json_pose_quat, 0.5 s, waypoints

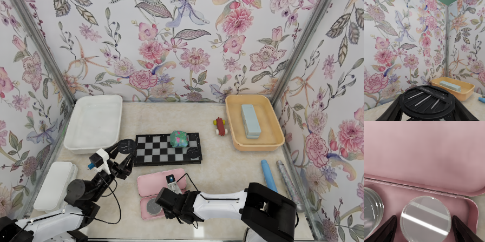R 178 -34 17, 46 19 -87, 38 -92 0, 75. L 267 132 276, 74 -57 36, -61 -79 0, 60. Camera -128 -48 898, 64 -1 -77, 0 -100 1
{"right": {"position": [0.178, -0.034, 0.017], "rotation": [0.048, -0.947, -0.189, -0.254], "gripper": 0.075}, "left": {"position": [0.267, 0.132, 0.276], "rotation": [0.269, 0.534, -0.181, 0.781], "gripper": 0.060}}

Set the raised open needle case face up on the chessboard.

{"right": {"position": [0.188, -0.042, 0.115], "rotation": [0.057, -0.939, -0.231, -0.248]}, "left": {"position": [0.263, 0.125, 0.277], "rotation": [0.267, 0.531, -0.182, 0.784], "gripper": 0.053}}
